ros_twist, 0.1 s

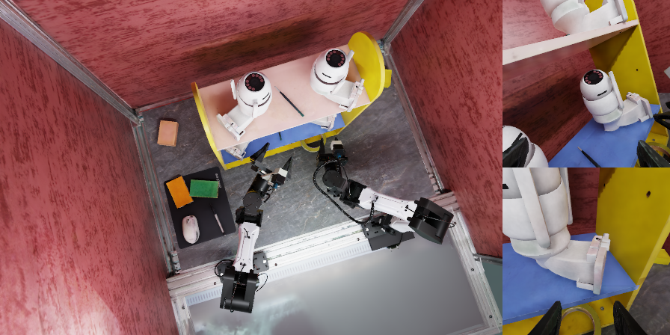R 362 -136 197, 95 -25 -18, -25 -97 2, 44. L 354 69 305, 68 -72 15, -62 -67 -40, 91. Camera 186 209 1328, 14 -4 -99, -29 -96 0

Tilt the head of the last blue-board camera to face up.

right_twist: {linear: {x: 0.054, y: -0.021, z: -0.003}, angular: {x: -0.01, y: -0.03, z: -0.48}}
right_gripper: {position: 0.044}
left_twist: {linear: {x: 0.000, y: 0.000, z: 0.000}, angular: {x: 0.00, y: 0.00, z: 0.00}}
left_gripper: {position: 0.091}
